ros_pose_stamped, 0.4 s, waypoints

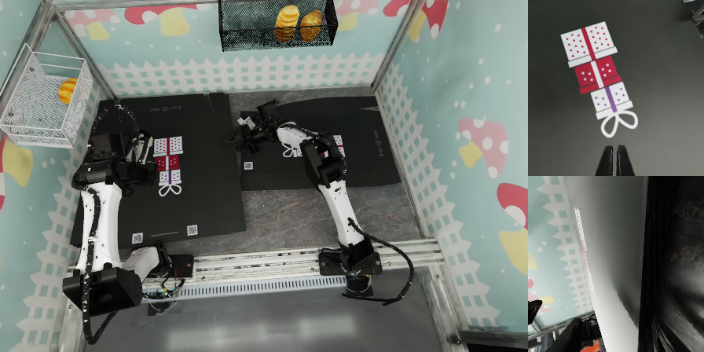R 432 89 54, -16 91 -37, 0 -38 -93, 56. L 249 317 198, 51 -13 -85, -23 -97 1, 0. Camera -166 -7 965, 46 -2 -89, -2 -100 1
right_pose: {position: {x: 0.4324, y: 0.0891, z: 0.0537}, orientation: {x: -0.827, y: -0.047, z: 0.065, w: 0.557}}
right_gripper: {position: 0.0563}
left_pose: {position: {x: 0.2494, y: 0.3172, z: 0.1983}, orientation: {x: 0.955, y: -0.109, z: 0.272, w: 0.035}}
left_gripper: {position: 0.0000}

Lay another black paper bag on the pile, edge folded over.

right_pose: {position: {x: 0.4379, y: 0.0936, z: 0.0572}, orientation: {x: -0.830, y: -0.047, z: 0.049, w: 0.554}}
right_gripper: {position: 0.0565}
left_pose: {position: {x: 0.2493, y: 0.3169, z: 0.1984}, orientation: {x: 0.955, y: -0.109, z: 0.272, w: 0.035}}
left_gripper: {position: 0.0004}
